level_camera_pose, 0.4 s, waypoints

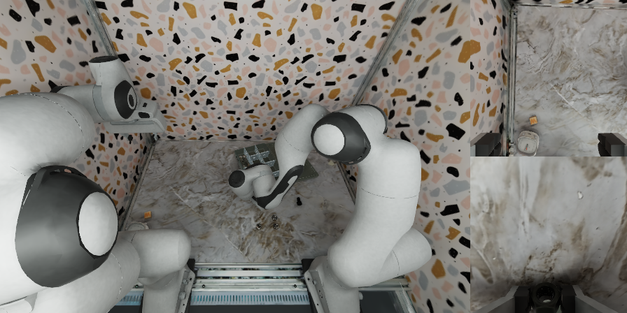R 93 877 478, 28 93 24, -66 0 75, 23. L -338 511 521, 0 100 -1, 100 0 3, 78. Camera 894, 1 76 65, 100 -1 0
R523719370528593524434500575023 L415628380500600499600500503078

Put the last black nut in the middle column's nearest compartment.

R526700372525595519439500580012
